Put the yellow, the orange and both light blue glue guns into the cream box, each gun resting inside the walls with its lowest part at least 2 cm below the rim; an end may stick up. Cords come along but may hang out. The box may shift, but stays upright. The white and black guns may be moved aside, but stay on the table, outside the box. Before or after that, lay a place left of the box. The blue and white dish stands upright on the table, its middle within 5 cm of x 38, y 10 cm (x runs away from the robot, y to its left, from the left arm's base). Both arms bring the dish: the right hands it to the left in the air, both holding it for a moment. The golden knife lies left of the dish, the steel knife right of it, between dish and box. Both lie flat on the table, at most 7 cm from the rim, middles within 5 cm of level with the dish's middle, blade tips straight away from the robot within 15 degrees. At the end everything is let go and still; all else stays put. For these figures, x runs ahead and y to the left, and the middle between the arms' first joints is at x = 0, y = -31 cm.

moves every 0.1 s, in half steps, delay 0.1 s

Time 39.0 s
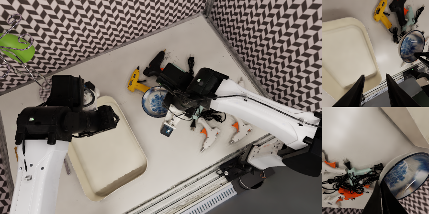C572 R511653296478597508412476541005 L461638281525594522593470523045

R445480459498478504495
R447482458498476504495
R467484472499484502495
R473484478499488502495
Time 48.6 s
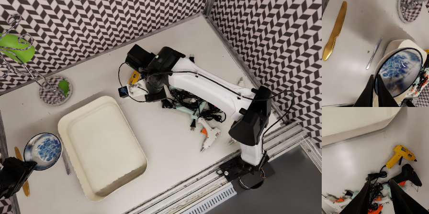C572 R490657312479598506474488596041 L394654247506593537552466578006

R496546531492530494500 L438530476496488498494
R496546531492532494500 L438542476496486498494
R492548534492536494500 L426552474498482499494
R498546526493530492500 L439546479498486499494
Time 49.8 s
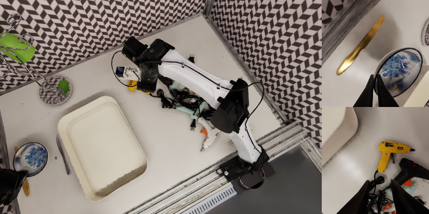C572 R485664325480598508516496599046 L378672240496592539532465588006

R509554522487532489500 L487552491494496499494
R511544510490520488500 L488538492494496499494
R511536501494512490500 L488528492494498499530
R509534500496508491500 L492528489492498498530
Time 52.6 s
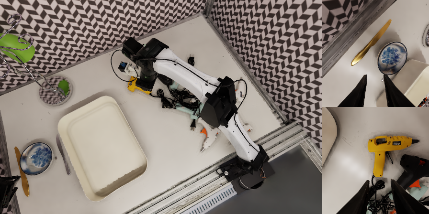C572 R486672329486599505533500594046 L376665232495594535529468590035

L504494502
L503502504
L501504503
L499504502
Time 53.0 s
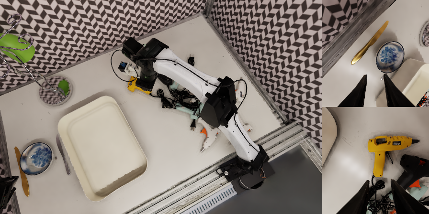C572 R486672329486599505533500594046 L376663232494593536530467590035

L499504502
L499504502
L500504500
L500504500
L500504500
L500504500
L500504500
L501504498
L500504500
L500504500
hold
L500504500
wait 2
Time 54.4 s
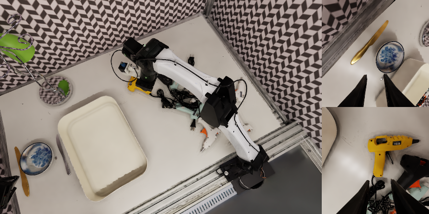C572 R486672329487599505533500594046 L377663233495593536530467589035

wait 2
R498518508498506499500
R496538516497512496500
R496540516497512496500
R496554516497510496500
R497568514496508494500
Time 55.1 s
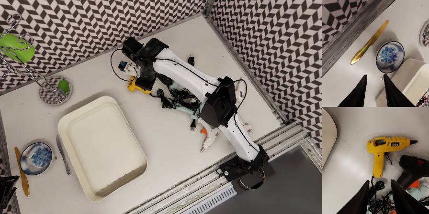C572 R485671330485599506535500594046 L377663233495593536530467589035

R498578513495508493500
R500578509496506491500
R503578508494506490500
R504572506496506491500
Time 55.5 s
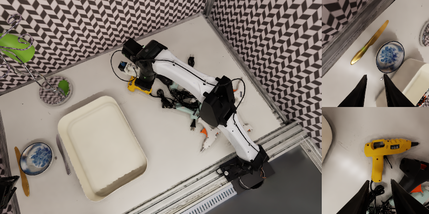C572 R484675331485599506536500593046 L377663233495593536530467589035

R504570506495506493500
R504568506495506493500
R504564506495504493500
R502564505496504494500
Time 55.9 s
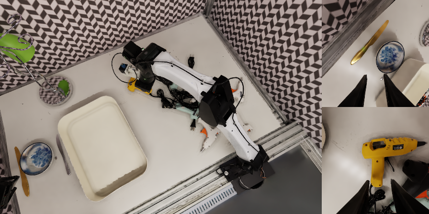C572 R484678331485599506536500593046 L377663233495593536530467589035

R504564504496504491500
R508560502494504490500
R505550503496504491500
R505546503495504493500
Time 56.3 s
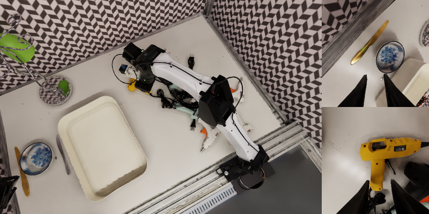C572 R484681332485599506536500593046 L377663233495593536530467589035

R505546503495504493500
R505546503495504493500
R504540504496504494500
R503522504
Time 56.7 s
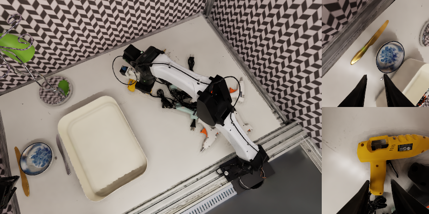C572 R484685331488599504536501593046 L377663233495593536530467589035

R499502506
R497492505
R499492506
R500492504
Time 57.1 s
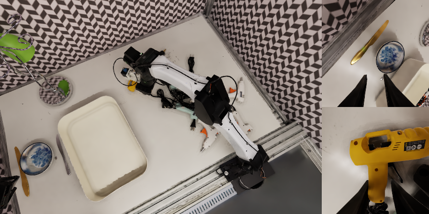C572 R484687331489599503538501593046 L377663233495593536530467589035

R498492504
R499494502
R499494502
R500496500
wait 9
R500496500500500500460
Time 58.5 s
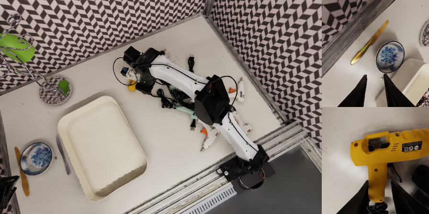C572 R484687332488599504538501593046 L377663233495593536530467589035

R500496500500500500460
R500498500500500500470
R500498500500500500469
R500496500500500500469
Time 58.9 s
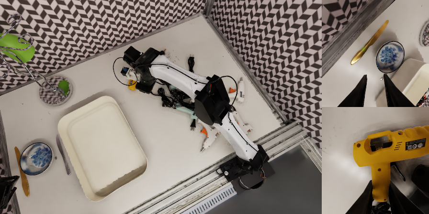C572 R484687332489599504538500593031 L377663233495593536530467589035

R504472496
R510446494503500504490
R513418493504500504490
R513396493505500507490
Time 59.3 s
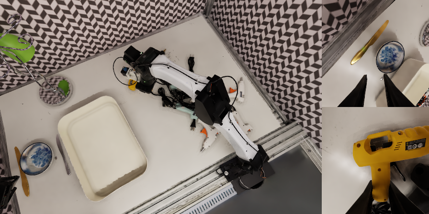C572 R485685332488599504538500593031 L377663233495593536530467589035

R513374493510500512490
R510364494513500515490
R506354496515500519490
R501348498518500522490
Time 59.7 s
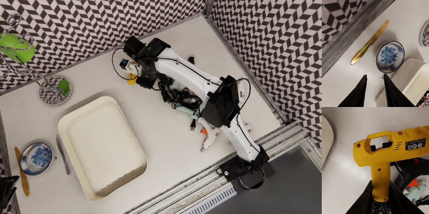C572 R486669331483598509538498592031 L377663233495593536530467589035

R500348500521500526490
R502352496522498527490
R502368496522498527490
R498380499522498527490
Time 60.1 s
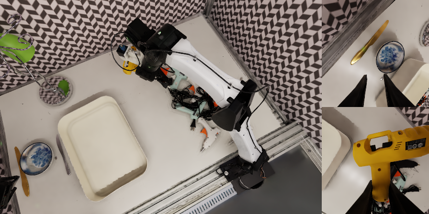C572 R486647331472594518539494592031 L377663233495593536530467589035

R495418502517500520490
R491454504511500514490
R487480507507500508490
R487488509505498507490
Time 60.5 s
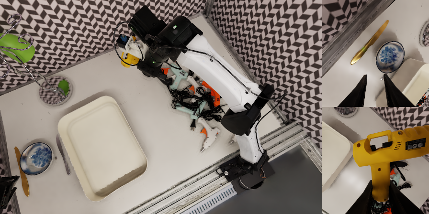C572 R487636330465591524539491592031 L377663233495593536530467589035

R487488509505498507490
R487488509505498507490
R487488509505500507490
R488490505504500506490
R491492504
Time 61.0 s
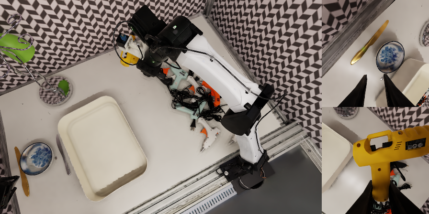C572 R486635331464590525539490591031 L377663233495593536530467589035

R495494502
R496498500
R498502499
R499504497
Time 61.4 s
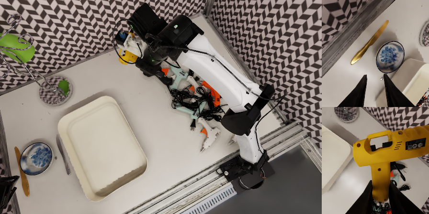C572 R486634332462589527540490591031 L377663233495593536530467589035

R499506497
R501508498
R502508496
R501508498
R501508498
R501508498
R501508498
R501508498
R501508498
R501508498
R501508498
R501506498
R484506474497500501490
R464504451496500504490
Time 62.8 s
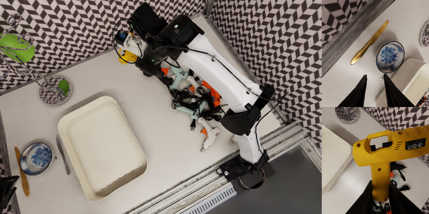C572 R485634332461588526540490591031 L377663233495593536530467589035

R462500447496500507490
R446480437502500514490
R444464438504504520490
R443452436504506522490
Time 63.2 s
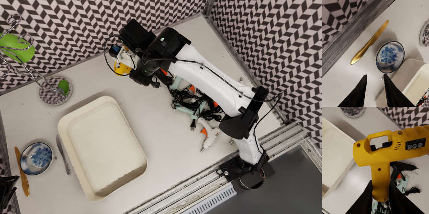C572 R480640323463591520538495592031 L377663233495593536530467589035

R458442454506506523490
R458440454506508523490
R457444452506508523490
R448448443506508523490
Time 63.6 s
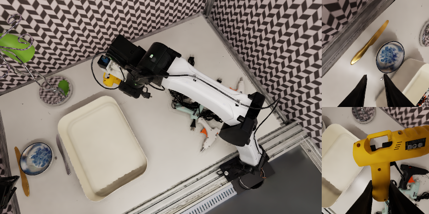C572 R472639313458589519538498592031 L377663233495593536530467589035

R459450453505506521490
R455448451505506521490
R454448453504508522490
R447450445504508522490
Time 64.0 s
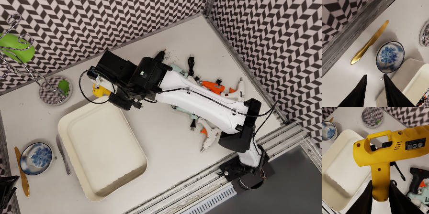C572 R465639303454587517538502592031 L377663233495593536530467589035

R456450458505508521490
R452460454504508522490
R445470457504510524490
R438482454503510526490
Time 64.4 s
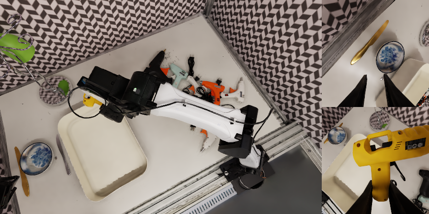C572 R458637293450585516539505592031 L377663233495593536530467589035

R452484462503508521490
R456502467501506512490
R459516475501508503490
R455538473498508495490
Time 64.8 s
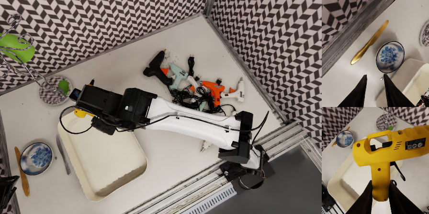C572 R452639285446583515539509592031 L377663233495593536530467589035

R464536478499506493490
R479552479498506490490
R491556487497506487490
R489562490497506487490
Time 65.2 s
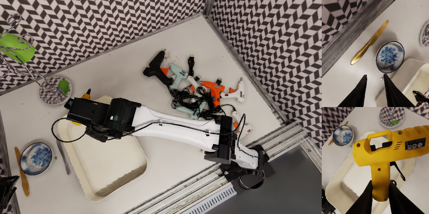C572 R447648280450586512540510591031 L377663233495593536530467589035

R488556492499504488490
R491564491500504487490
R493562492500502487490
R489562495500502487490
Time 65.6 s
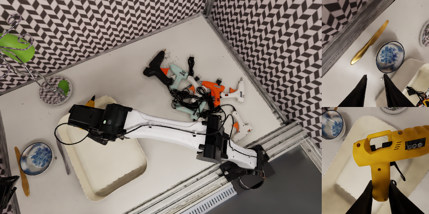C572 R446660279458590511542509590031 L377663233495593536530467589035

R494558495500502487490
R501572494498502481490
R510572494499502479490
R511564496498502481490
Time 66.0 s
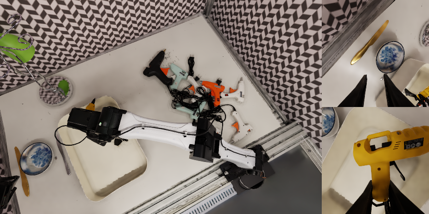C572 R444668279461592510543509590031 L377663233495593536530467589035

R511554496499502484490
R508536497501500489490
R505528498502500492490
R505528498504500493490
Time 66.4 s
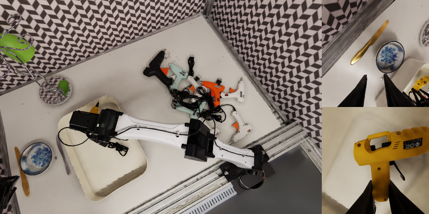C572 R445675279467594508544508590031 L377663233495593536530467589035

R505534498504500493490
R505540498504500493490
R507546499504500493490
R513552500504500491490
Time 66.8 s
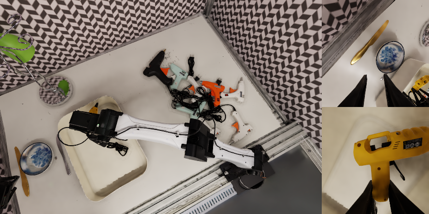C572 R443675278465593508544509589031 L377663233495593536530467589035

R520552501504500487490
R524552501506500483520
R526552502505498480520
R528552503505498480518
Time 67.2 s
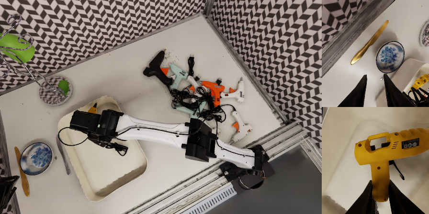C572 R442675278462592507544511589040 L377663233495593536530467589035

R524544501504498482500
R522532500505498485500
R516522499505500489500
R510512498504500493500
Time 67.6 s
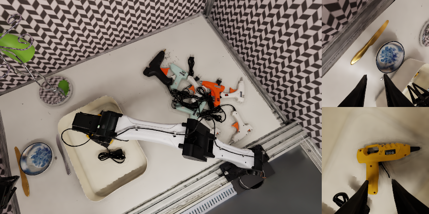C572 R445680279468594509544507589049 L377663233495593536530467589035

R504506497
hold
hold
hold
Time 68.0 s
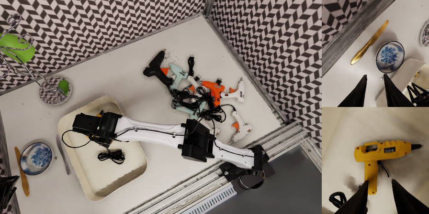C572 R445681278469595510545505589049 L377663233495593536530467589035

hold
hold
R512470495499500502500
R524438492
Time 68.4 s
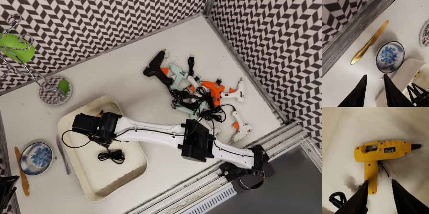C572 R445681278469595510545505589049 L377663233495593536530467589035

R539398488500500504500
R549358487501500507500
R529362492502500514500
R543356508503500517500
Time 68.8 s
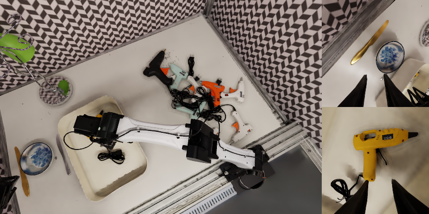C572 R452676276474596509544503590049 L377663233495593536530467589035

R568370521501500512500
R589404533500500504500
R586422543499500506500
R582442550499500506500
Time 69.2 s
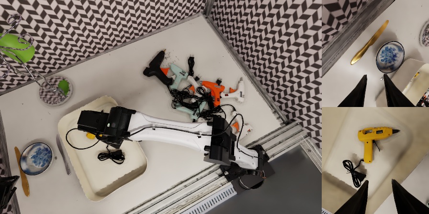C572 R462663277476597509543502590049 L377663233495593536530467589035

R576458549498500508500
R570462544497498510500
R564462541498496513500
R562460542500496513500
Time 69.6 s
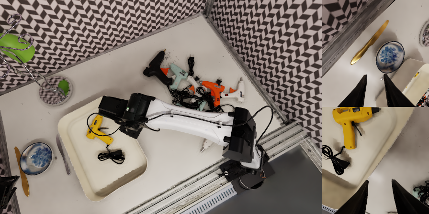C572 R478664285483598508544500590050 L377663233495593536530467589035

R562462542500496513500
R562466542500496513500
R564470543501496512494
R564474543501496512494
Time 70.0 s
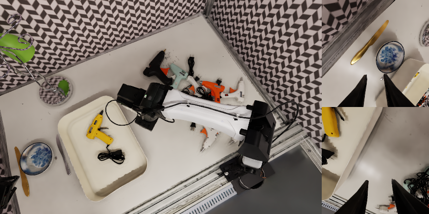C572 R491665291487599506544500590049 L377663233495593536530467589035

R564476541501496512500
R565478539501496512500
R566478542502494510500
R564480541502494510500
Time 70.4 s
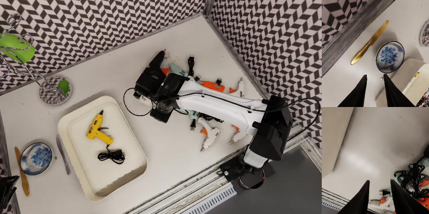C572 R504667298491600504544500590044 L377663233495593536530467589035

R566482542502494510495
R563484536502494510495
R554482531504494511500
R540478527505494512500
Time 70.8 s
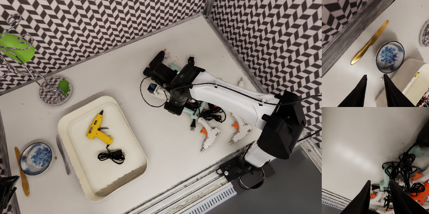C572 R517669304495600502543500590040 L377663233495593536530467589035

R521474517504496513500
R515474514506496514500
R515476514504498513500
R518478513504498513500
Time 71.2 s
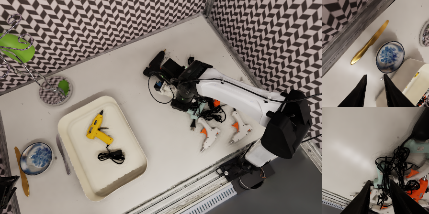C572 R522670307497600501541500591040 L377663233495593536530467589035

R515476514504500513500
R513476511505500512500
R511474510504500513500
R511476510504500513500
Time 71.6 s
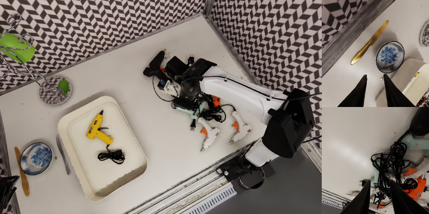C572 R525671309497600501541500591040 L377663233495593536530467589035

R513476511505500512500
R507474508507500513500
R502474505506500514500
R498474504506502514500
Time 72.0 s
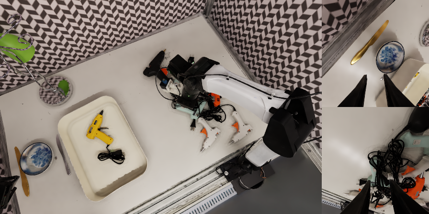C572 R527671310498600501540500592040 L377663233495593536530467589035

R497472505506502514500
R496472504506502514500
R496472504506502514500
R496476504505502512500
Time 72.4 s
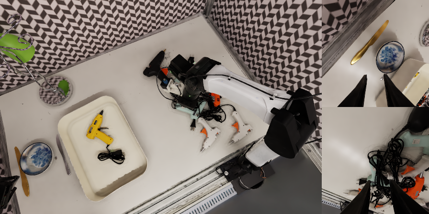C572 R528670310497600501540500591040 L377663233495593536530467589035

R495484502503502508500
R496496500
hold
hold
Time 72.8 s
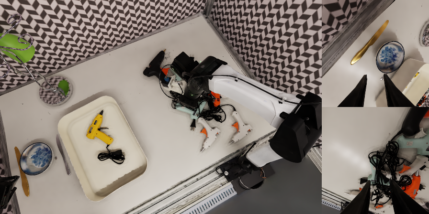C572 R527667310492600503541500591040 L377663233495593536530467589035

hold
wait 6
R507524504500502500500
R510542507500506500500
R512550508500506500500
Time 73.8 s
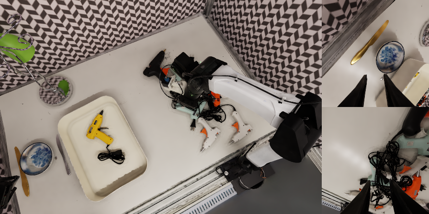C572 R528669310492600503541501591040 L377663233495593536530467589035

R503538513
R494532513
R493532510
R495532506
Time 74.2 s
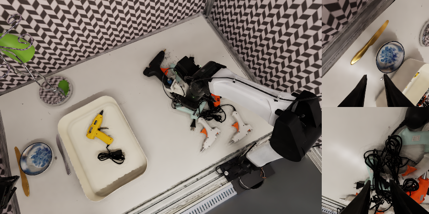C572 R529674311492600503543501590040 L377663233495593536530467589035

R496530504
R496528504
R496528504
R498528504
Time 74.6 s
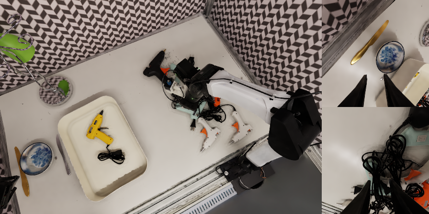C572 R529678311492600504543500590040 L377663233495593536530467589035

R498524504
R498518504
R496512503
R497510501
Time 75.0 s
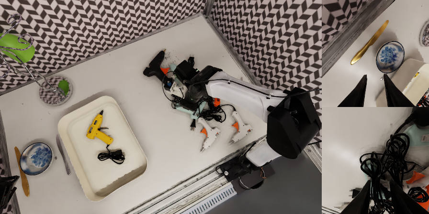C572 R529680311491600504544500590040 L377663233495593536530467589035

R498510499
R500510500
R501508498
R500506500
